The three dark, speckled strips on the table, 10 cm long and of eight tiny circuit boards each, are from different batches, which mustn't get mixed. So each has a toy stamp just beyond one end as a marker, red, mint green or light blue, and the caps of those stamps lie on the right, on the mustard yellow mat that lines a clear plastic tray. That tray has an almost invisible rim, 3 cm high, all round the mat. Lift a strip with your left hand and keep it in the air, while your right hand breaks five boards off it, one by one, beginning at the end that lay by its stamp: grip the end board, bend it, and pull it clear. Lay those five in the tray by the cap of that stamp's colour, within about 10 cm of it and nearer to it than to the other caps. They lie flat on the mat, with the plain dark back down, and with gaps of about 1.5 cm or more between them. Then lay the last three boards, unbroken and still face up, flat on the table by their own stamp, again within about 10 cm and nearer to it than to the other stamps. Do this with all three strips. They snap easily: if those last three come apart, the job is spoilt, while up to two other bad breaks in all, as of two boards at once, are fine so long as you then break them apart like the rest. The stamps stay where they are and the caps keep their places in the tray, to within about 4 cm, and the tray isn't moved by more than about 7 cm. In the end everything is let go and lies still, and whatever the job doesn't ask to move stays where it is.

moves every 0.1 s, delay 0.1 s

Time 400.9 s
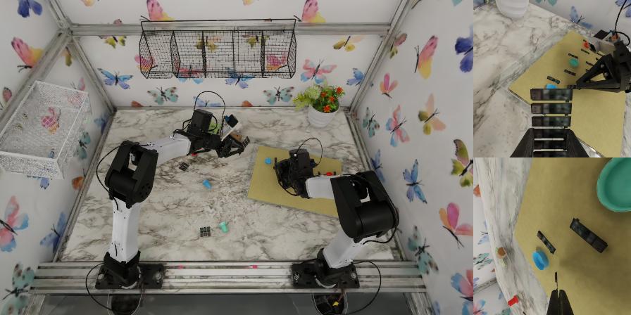C556 R537712384470568567527573437001 L503694394587547513528474408031

R504504499
R501503499
R500502499
hold
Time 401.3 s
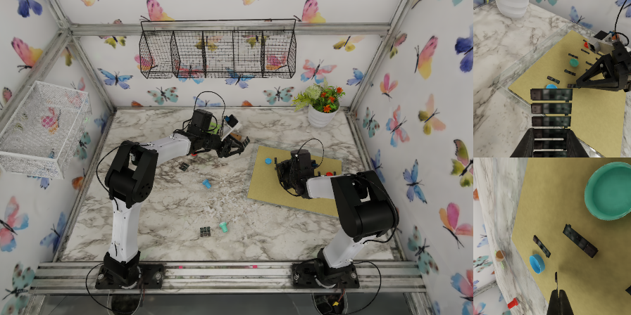C556 R538713383471569567526573436001 L503694394587547513528474408031

hold
hold
R500499499500500500514
R501499498500500500512
R502492492501498499512
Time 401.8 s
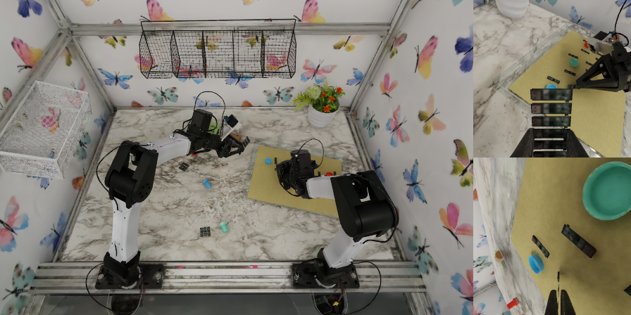C556 R538714383471569566526572436008 L503694394587547513528474408031

R503484486503497497500
R492469492510488490509
R480458501516481483508
R469450510521474477512
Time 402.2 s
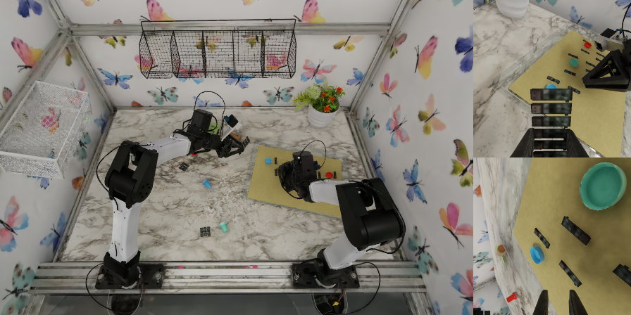C556 R538710380470567568531574440021 L503694394587547513528474408031

R461444516524471474508
R461435520528470472512
R462432520530471472508
R464433516530472472512
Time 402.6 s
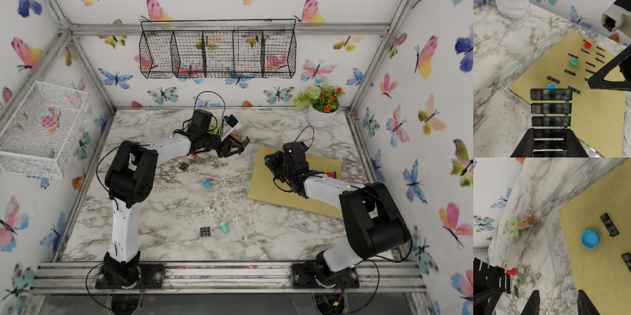C556 R526695385463559572561574470036 L503694394587547513528474408031

R465436514529473472508
R469440511527476474509
R472443509525478477505
R476468514517485484500
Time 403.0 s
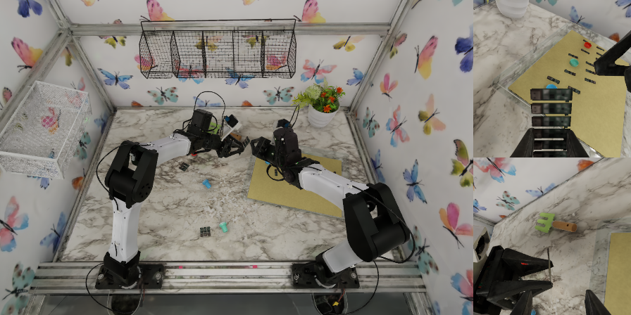C556 R514679390456550575580560507049 L503694394587547513528474408031

R478489519510491489500
R481506525506495494500
R484510528505497497500
R493511516502499497500
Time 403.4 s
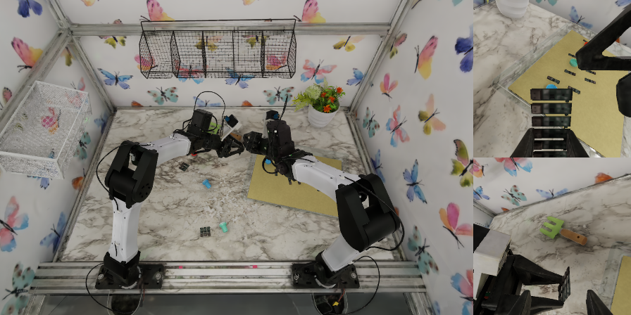C556 R509679395455550574585550518050 L503694394587547513528474408031

R501510506499501496500
R501501501
R501498501
R500497501
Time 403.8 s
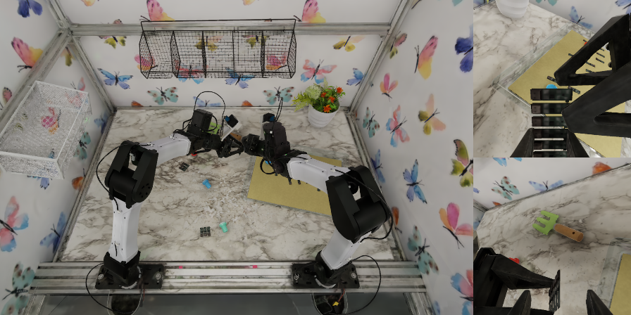C556 R509684397456552573586549517050 L503694394587547513528474408031

R500497501
R500497501
R500497501
R500496501
R499496501
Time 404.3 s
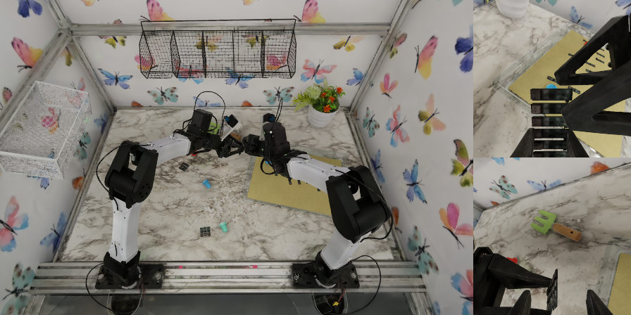C556 R509685397457553573586547517050 L503694394587547513528474408031

R499495502
R499494502
R499494502
R499495502
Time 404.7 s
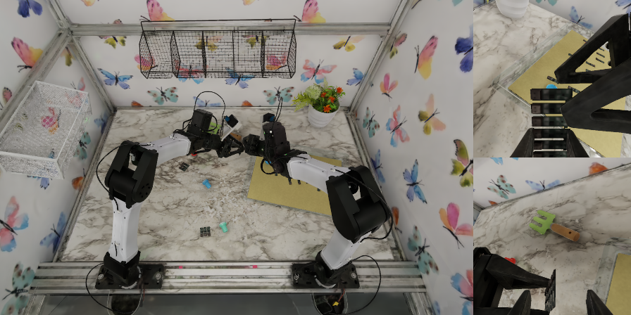C556 R509685397457554573587546517050 L503694394587547513528474408031

R499497501
R500498500
hold
hold
